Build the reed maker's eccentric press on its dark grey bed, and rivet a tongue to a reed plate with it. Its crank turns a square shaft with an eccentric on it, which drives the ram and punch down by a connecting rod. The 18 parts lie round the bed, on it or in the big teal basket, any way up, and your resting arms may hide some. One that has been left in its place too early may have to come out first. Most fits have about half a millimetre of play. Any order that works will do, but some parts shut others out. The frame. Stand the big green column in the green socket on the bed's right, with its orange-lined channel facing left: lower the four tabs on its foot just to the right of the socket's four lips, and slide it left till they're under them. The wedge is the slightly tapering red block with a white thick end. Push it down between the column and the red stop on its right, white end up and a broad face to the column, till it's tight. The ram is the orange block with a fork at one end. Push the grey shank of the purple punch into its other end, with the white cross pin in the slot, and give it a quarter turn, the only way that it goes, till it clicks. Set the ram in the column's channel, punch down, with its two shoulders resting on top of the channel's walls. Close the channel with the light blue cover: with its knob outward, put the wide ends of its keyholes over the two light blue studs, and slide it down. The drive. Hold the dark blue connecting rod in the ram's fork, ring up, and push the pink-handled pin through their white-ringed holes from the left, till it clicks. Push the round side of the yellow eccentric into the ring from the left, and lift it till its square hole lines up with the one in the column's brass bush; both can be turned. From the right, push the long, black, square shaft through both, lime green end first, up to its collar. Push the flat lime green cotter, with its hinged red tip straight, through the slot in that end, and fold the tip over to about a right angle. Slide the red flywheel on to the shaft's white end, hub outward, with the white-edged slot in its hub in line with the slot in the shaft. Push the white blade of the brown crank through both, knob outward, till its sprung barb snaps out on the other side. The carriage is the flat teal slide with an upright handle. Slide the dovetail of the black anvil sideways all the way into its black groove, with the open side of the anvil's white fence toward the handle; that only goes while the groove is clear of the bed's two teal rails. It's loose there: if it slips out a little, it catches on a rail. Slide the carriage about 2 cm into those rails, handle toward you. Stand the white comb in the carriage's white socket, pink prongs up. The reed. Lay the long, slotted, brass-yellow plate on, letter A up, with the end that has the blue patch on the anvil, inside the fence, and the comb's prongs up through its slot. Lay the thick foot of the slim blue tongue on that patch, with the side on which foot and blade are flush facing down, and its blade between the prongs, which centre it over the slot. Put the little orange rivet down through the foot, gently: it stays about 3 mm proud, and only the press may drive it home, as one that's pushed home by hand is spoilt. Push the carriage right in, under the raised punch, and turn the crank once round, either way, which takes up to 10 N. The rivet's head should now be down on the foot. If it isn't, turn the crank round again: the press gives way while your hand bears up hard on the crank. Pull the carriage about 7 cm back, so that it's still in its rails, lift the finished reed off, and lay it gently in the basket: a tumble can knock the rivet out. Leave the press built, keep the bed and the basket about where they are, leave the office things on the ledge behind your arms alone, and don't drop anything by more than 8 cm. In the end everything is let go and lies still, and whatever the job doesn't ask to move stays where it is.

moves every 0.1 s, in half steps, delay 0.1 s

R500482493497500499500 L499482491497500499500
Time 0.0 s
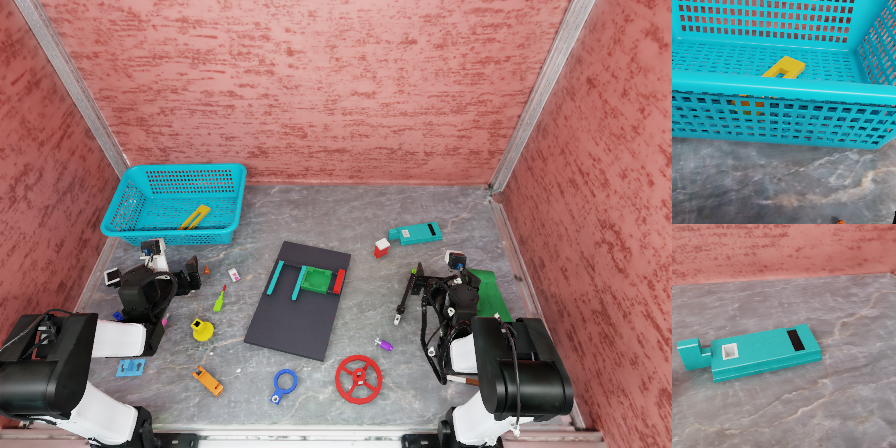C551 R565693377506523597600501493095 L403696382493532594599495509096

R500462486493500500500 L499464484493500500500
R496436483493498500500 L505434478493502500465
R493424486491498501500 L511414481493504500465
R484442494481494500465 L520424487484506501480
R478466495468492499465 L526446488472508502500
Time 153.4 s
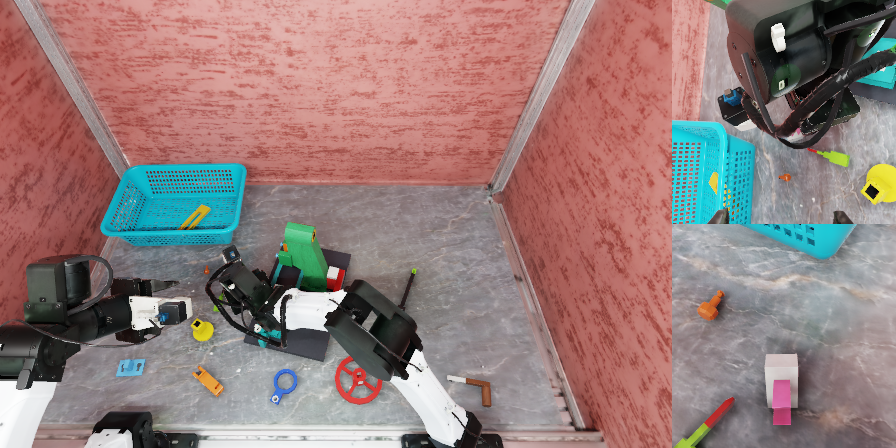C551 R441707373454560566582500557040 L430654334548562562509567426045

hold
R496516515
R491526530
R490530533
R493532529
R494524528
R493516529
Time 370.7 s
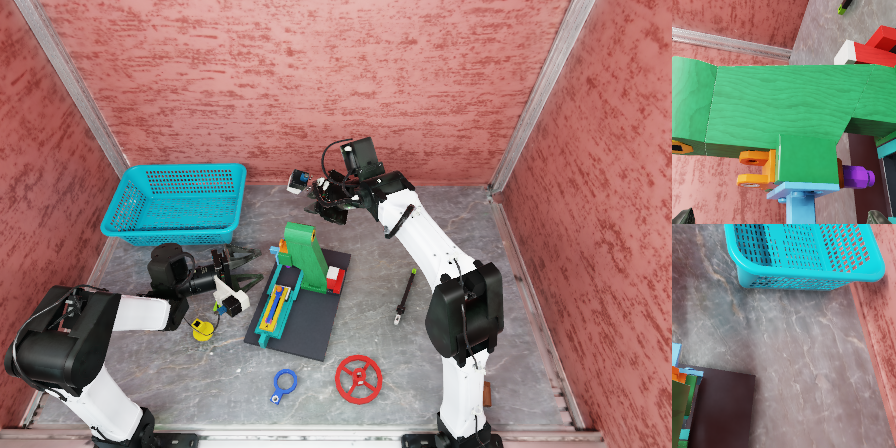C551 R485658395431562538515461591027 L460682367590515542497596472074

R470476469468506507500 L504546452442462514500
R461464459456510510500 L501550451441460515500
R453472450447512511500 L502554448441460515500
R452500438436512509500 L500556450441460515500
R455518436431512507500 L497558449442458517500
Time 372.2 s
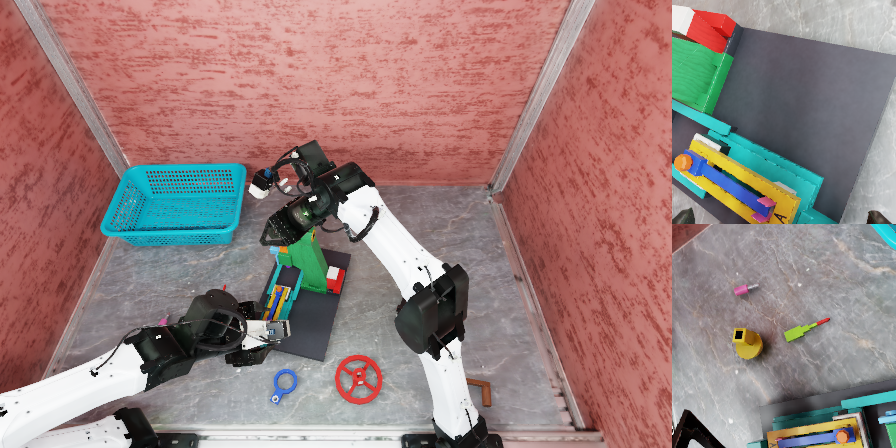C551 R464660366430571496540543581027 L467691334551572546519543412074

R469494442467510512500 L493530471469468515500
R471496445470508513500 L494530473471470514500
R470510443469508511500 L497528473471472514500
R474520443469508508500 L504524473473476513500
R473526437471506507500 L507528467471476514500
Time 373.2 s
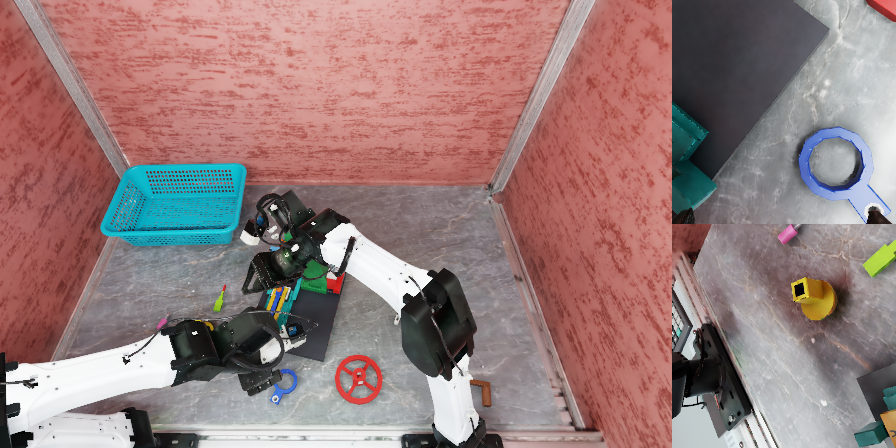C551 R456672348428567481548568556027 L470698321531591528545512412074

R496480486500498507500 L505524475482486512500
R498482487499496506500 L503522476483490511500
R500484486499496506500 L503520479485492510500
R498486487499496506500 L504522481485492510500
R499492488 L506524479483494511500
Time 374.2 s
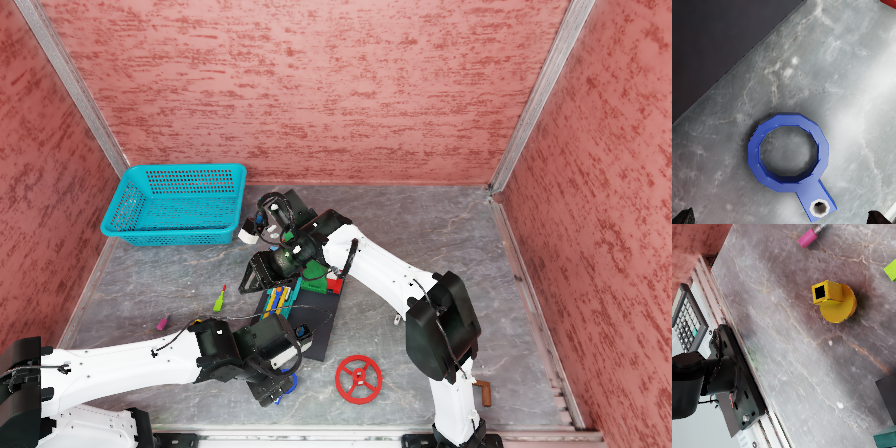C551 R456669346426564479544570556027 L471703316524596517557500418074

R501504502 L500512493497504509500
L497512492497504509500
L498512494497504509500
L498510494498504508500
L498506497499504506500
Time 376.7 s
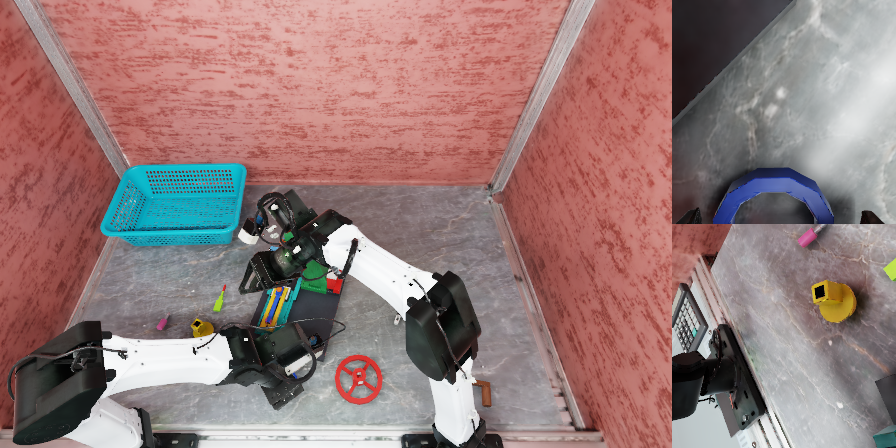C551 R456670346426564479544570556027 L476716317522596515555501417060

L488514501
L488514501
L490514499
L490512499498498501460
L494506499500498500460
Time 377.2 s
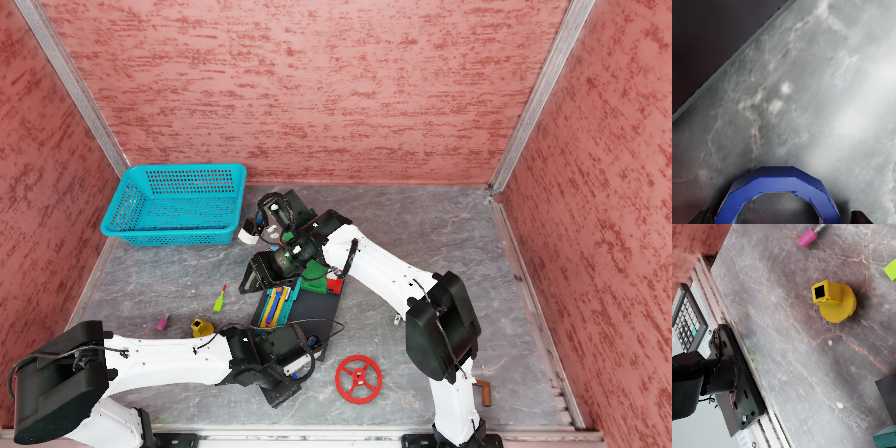C551 R456670346426564479544570556027 L475717317521597515555500417050

L497502499500498500460
L497504499500498500460
L497502499500498500460
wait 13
L496482498
L492460496499500503490
L474430493503500498490
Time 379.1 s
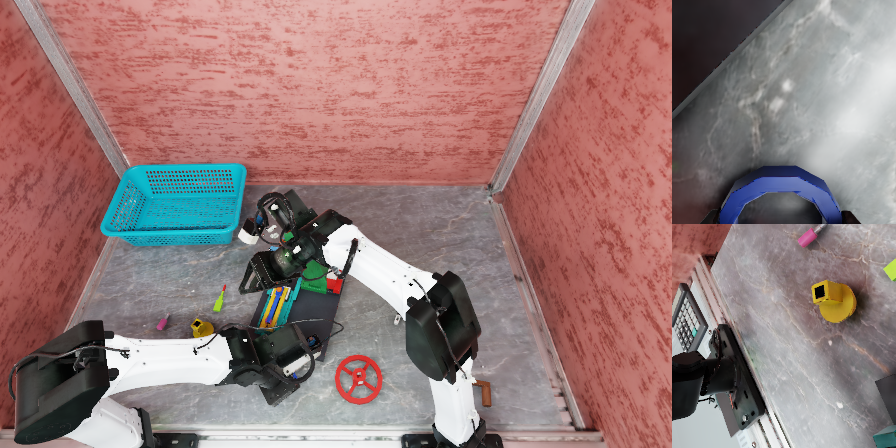C551 R456670346426564479544570556027 L474717316521597514556500417050

L458398494509500492490
L442400495516498485490
L424424490517500486490
L408462484514500493490
L402464493521498491490
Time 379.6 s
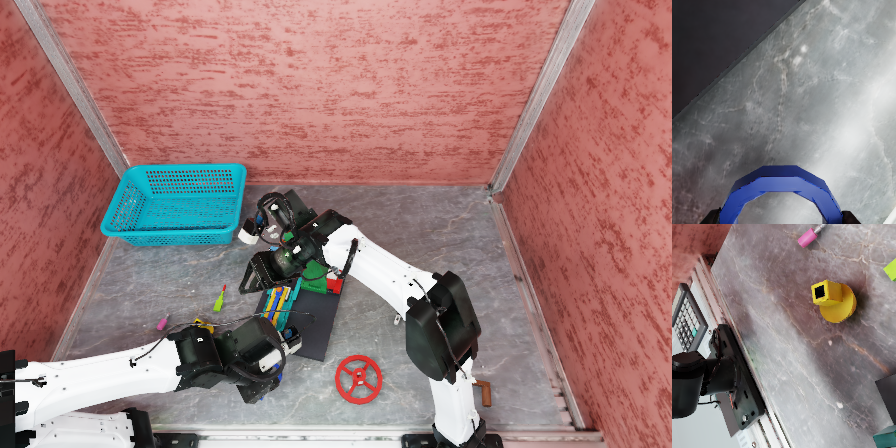C551 R456670346426564479544570556027 L464702315531593521557500418050

L403450506528498481490
L424428526536498474490
L443420540539498472490
L469420554537502473490
L484422563537506473490
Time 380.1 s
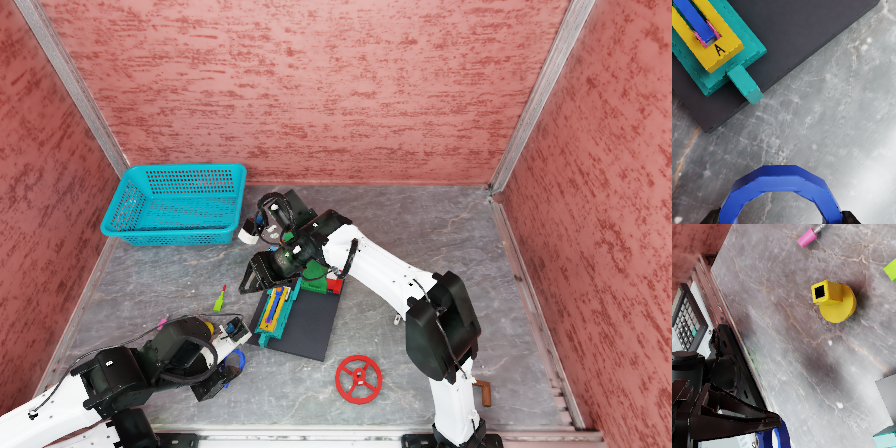C551 R456670346426564479544570556027 L448690321544579544564507423050

L495430573537508473490
L506432570539510472490
L512438562537512473490
L515446555534512475490
L515452548533512478490
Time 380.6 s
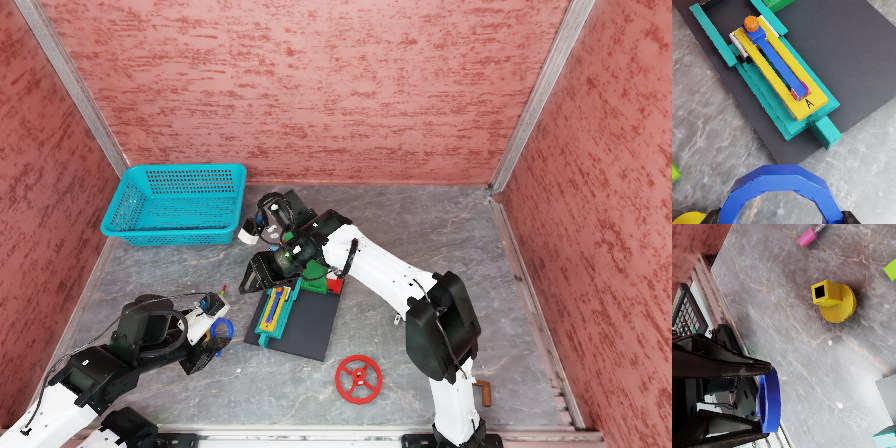C551 R456670346426564479544570556027 L443684333550566556568510427050

L513458544528510481490
L513460537528510484490
L512458533524508486490
L514460524521508488490
L512462521519508490490
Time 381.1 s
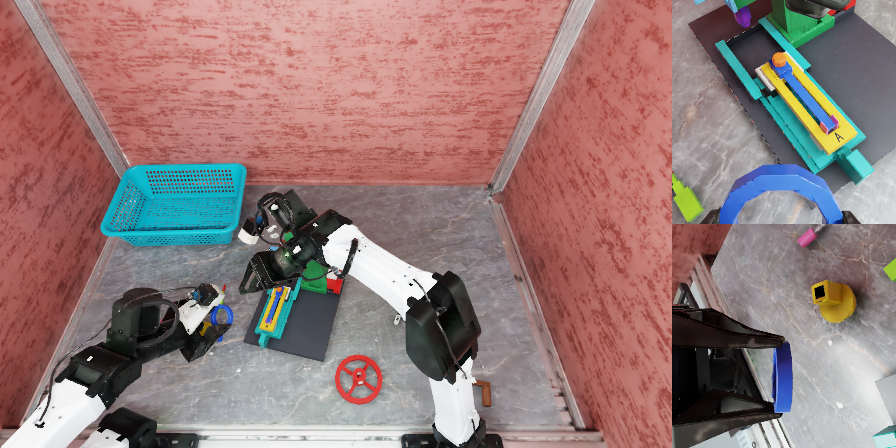C551 R456670346426564479544570556027 L442683339554558561568512428050

L507464522519506490490
L503468522519504490490
L503470522518504491490
L507468517519506492490
L509466513517506493490
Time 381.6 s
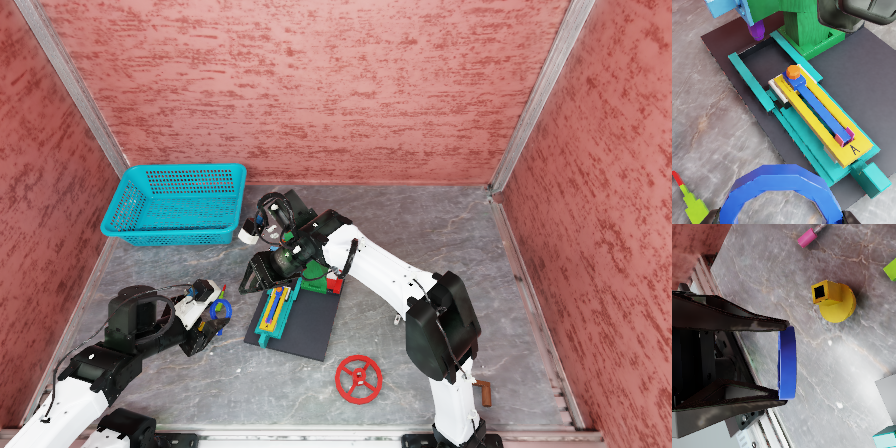C551 R456670346426564479544570556027 L441683342555555563569512429050

L511468509516506495490
L510470508514506496490
L510470508514506496490
L509470506511506495490
L508474504509504496490
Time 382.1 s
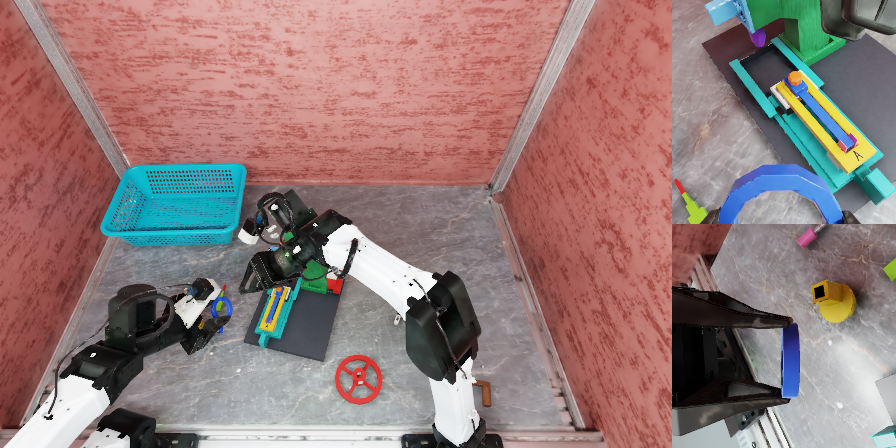C551 R456670346426564479544570556027 L442682343557553563568513428050

L505478504508502497490
L504482502506502498490
L504484502
L501488502
L501490502
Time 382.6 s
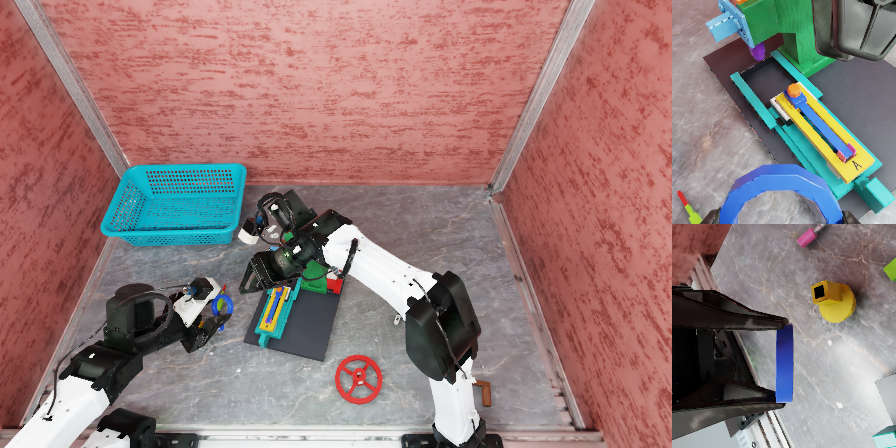C551 R456670346426564479544570556027 L442681343558551564567514427050

L501490502
L501494502
hold
hold
hold
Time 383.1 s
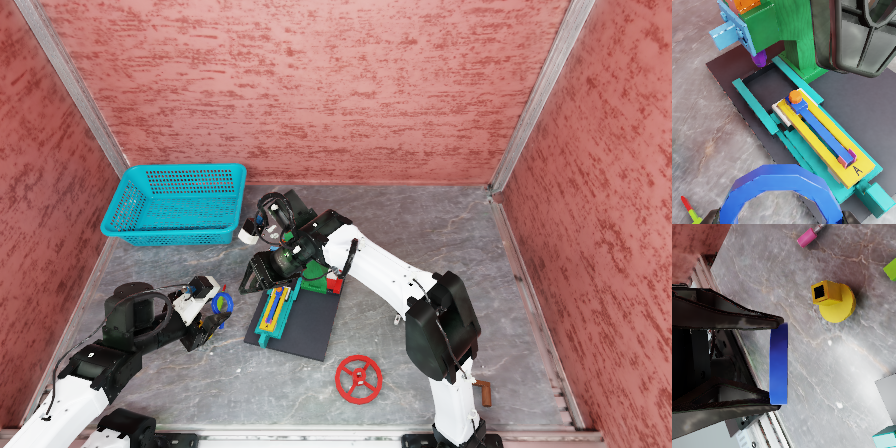C551 R456670346426564479545570556027 L443680343559550564567514427050

R482514495
R470526491
R467528490
R467524490
R470514494
R470510498
R472510497
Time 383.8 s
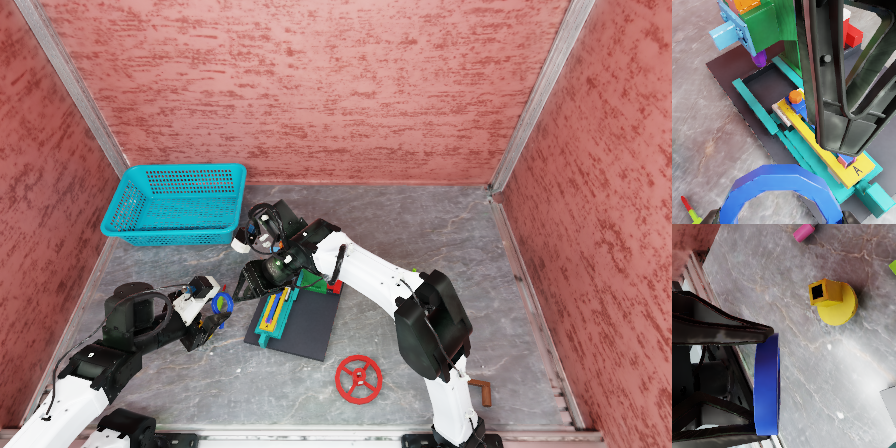C551 R451675345427565479545570556027 L443680343559550564567514427050

R475510495
R478510495
R479508497498502501500
R479506497
R481504496
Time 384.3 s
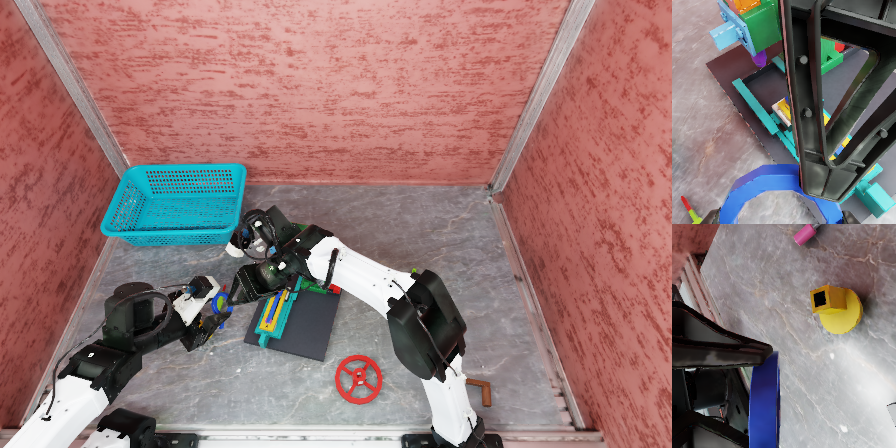C551 R448679344427565478546570555027 L442680343559550564567514427050

R483498497
R486492497502500503490
R488492501502500503490
R490492499502500503494
R492494503
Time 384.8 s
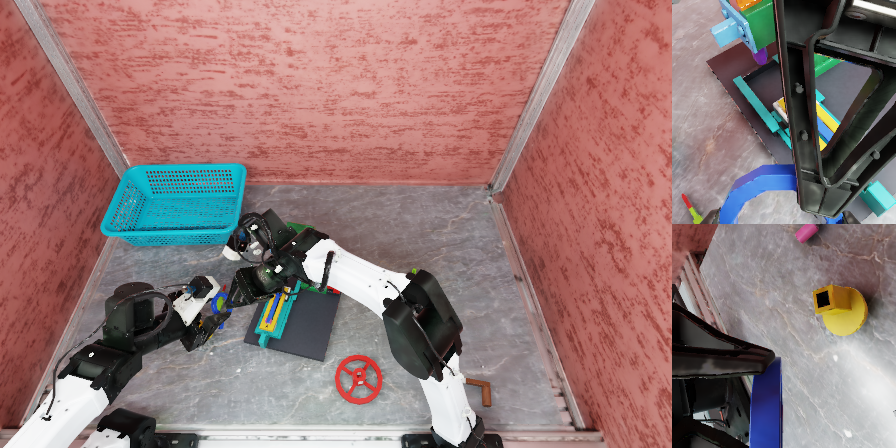C551 R447679343427565478545570555017 L442680343558550564567514428050

R492494503
R494494502
R494494502501502502483
R495494503501500502483
R499498506503502501491
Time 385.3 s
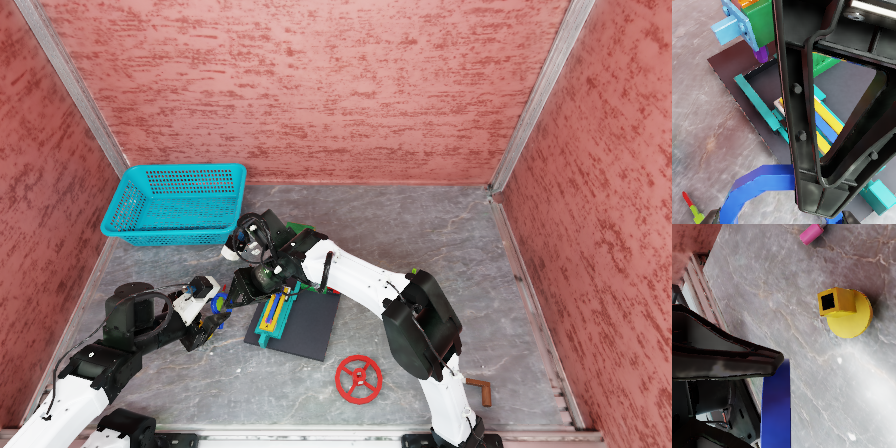C551 R446679343426564478545570555010 L442680344558551564568514428050

R499498506503502501492
R499498506503502501492
R499498506
R499496506
R499496506
R501498504
R501498504
R499498503
R499496503
R499496503
R499496503
R499496503
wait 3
L500498500502500499514
L502498499501500497512
L502498499501500497511
R502498492 L497506499
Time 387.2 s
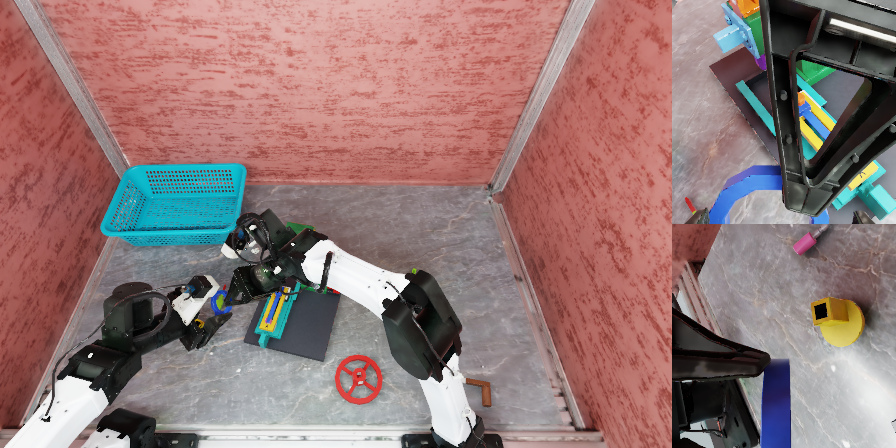C551 R445679345426565482546569556010 L443678344559548565567515428061

R503498486496494501492 L496512501495498503500
R504498485493494500492 L496514501495496503500
R504498485493494500492 L489512491493498504500
R504498485494494499492 L478508481493498507500
R502498489496494501492 L464504471491496508500
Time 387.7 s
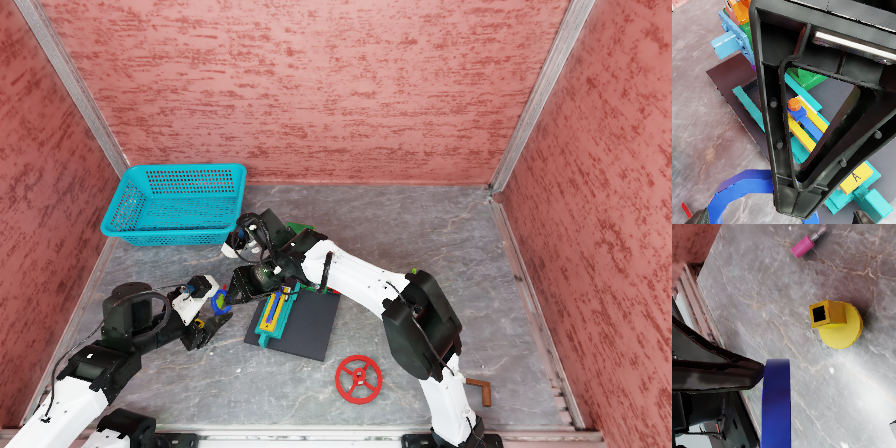C551 R446679344426565481546569556010 L442679343559549564567514427061

R502498492 L457498464493496507500
R503494505505506497492 L439504466490490507475
R507494514512518492492 L427518466486484507475
R512494526517526489492 L424530469481480508486
R515486531522532486492 L429540473477480505500
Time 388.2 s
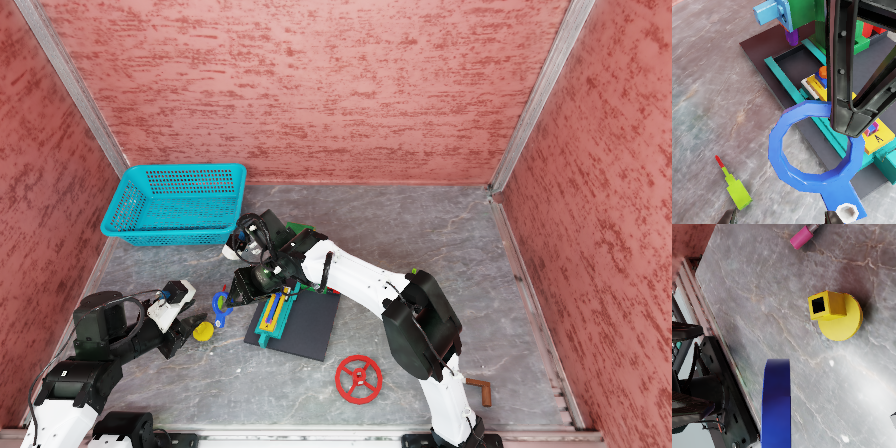C551 R447680345428567483550567555010 L428678339548552571576514437037

R517478529526536488492 L431544476479480504500
R517476529526536488492 L432544480481480503500
R519478533526536488492 L435550485479480502500
R520478537526538488492 L438558490478480500500
R520482537526538488492 L441564491477478498500
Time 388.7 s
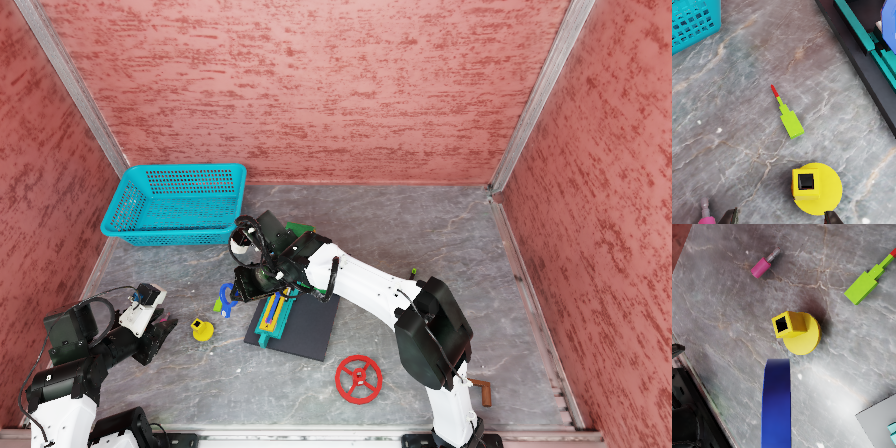C551 R449677348433574502563556553010 L412685339532560573588511453037

R521480536526538488492 L442572495477478498500
R521478536527538490492 L443576501479476497500
R524476537527540490492 L438576508480474499500
R520480530522532493492 L454556504487482502500
R524476532523536492492 L454556506487480502500
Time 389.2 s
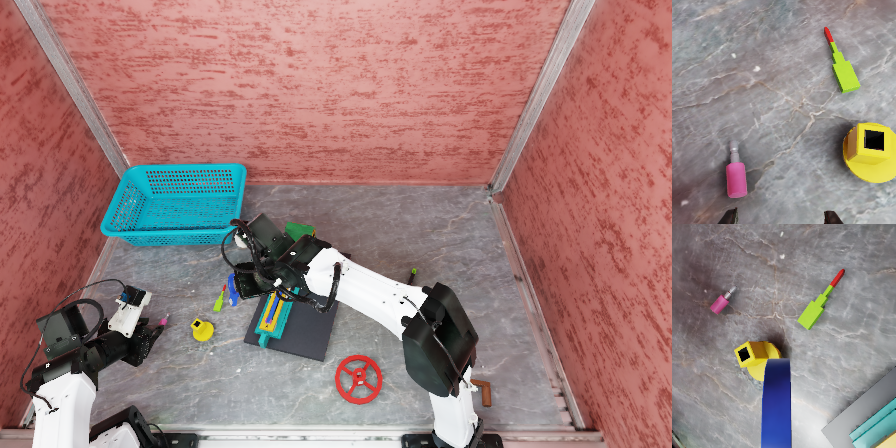C551 R451676352441577522575544548010 L401697340524568569594502466037

R527472537527540490492 L454566506484476501500
R526472533525536491492 L461558502486478500500
R529466536528540491492 L472542497488484501500
R532458541532544491492 L482522495492490503500
R534450545536550488492 L489510495497494502500
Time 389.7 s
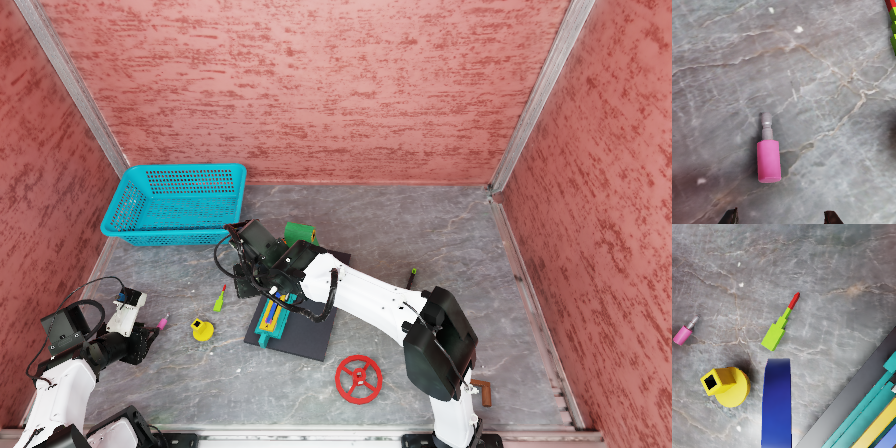C551 R454676356452579538586533540010 L396704342518572567597500474037

R535442546538552489492 L493514490494496502500
R536438551541554490492 L497514488493496500500
R540448553542556487492 L497516488493496500500
R544458552539558484492 L499514488493496500500
R543470551537558480492 L502514489493498497500
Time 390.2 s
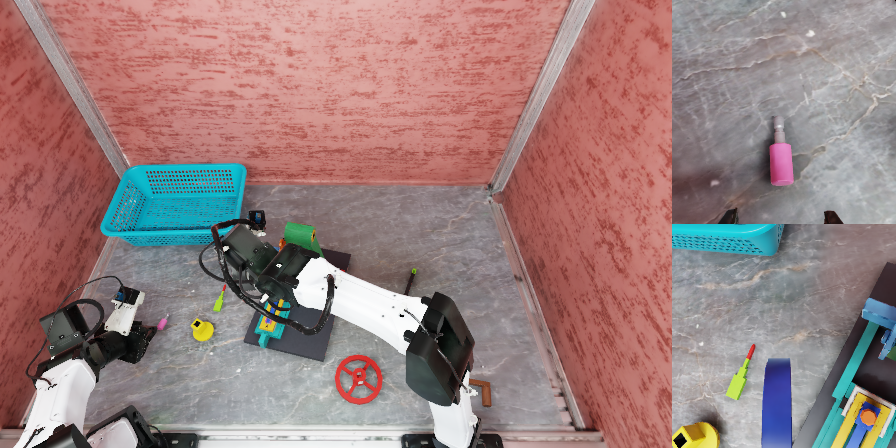C551 R458667361469572562595520523010 L395705341516572567597501476037

R543482551536558479492 L502510492
R545486547537558476492 L503506493
R549482545537558476491 L504506495
R548474543539558476492 L505504497
R548474543539556479492 L503502498
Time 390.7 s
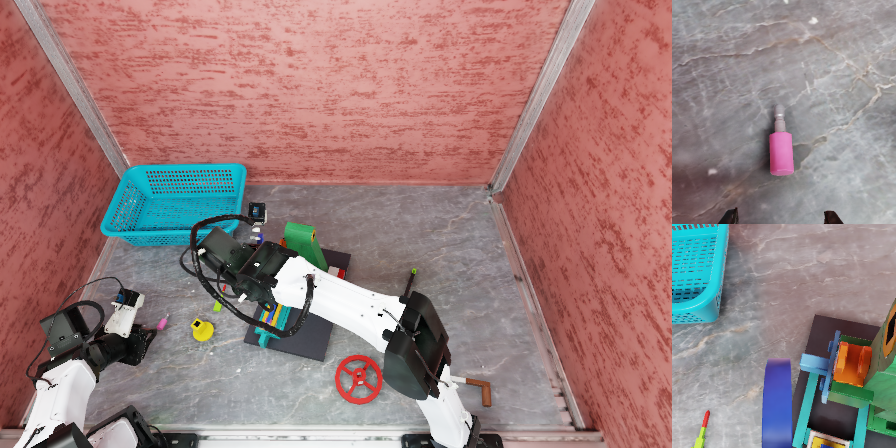C551 R461664368495562578600508500010 L395706340516574566597500477037

R546480541540550481492
R543486532534540482491
R542494523526530485492
R537496519521522488492
R534498518518518491491
